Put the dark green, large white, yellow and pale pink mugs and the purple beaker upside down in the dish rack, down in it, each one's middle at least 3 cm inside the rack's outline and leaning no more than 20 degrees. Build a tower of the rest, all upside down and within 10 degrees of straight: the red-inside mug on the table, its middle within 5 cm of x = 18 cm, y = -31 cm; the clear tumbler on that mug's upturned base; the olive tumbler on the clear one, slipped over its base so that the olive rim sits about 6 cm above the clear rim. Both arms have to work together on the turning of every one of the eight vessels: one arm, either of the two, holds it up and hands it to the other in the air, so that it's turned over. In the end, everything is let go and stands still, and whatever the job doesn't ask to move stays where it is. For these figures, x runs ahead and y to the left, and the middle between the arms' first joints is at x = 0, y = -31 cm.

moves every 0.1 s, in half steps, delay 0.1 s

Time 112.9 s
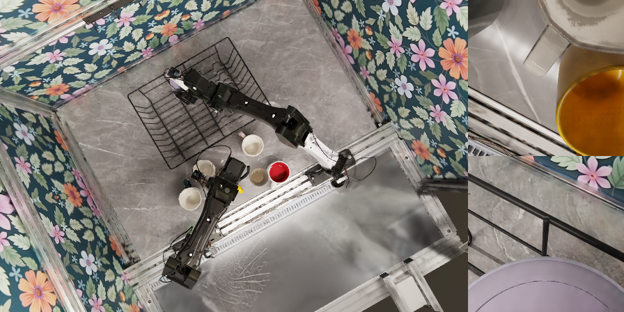C587 R445778334429561536546500589073 L488771232495599490549511586033

R505528504497500495513 L499570517509502495500
R505528504497500495500 L501564518509502495500
R510512500497500495500 L505548519509502495500
R518494497497500495500 L503538518508502496500
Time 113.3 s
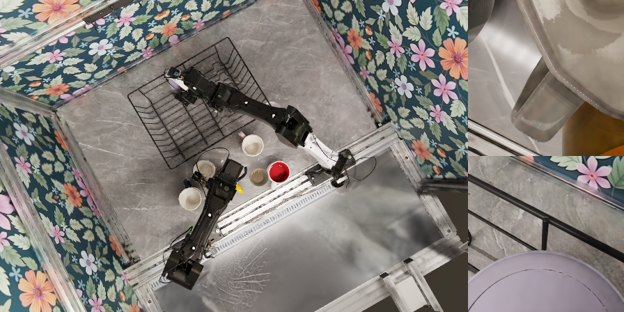C587 R445778334430561536546500589086 L487783232495599491549510586033

R527462488 L503524515505502497500
R537434483 L501514511
R535428482 L499508507
R542402480496502505500 L498506503498502499467
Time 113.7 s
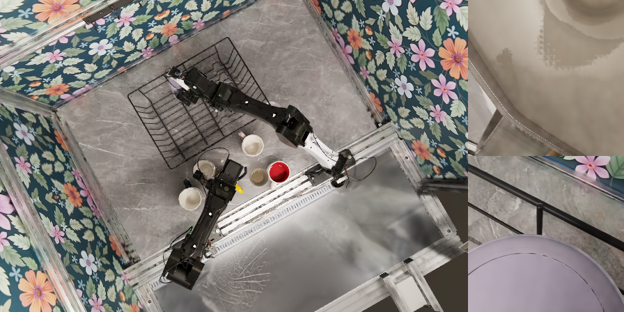C587 R447778334432564535546500589086 L488786233497600494549506587033

R546394478493502509500 L496506502497502500467
R542420480491502508500 L494506501497502500488
R542426482483506515500 L494506501497500500495
R543434481477508520500 L496506499499500502495
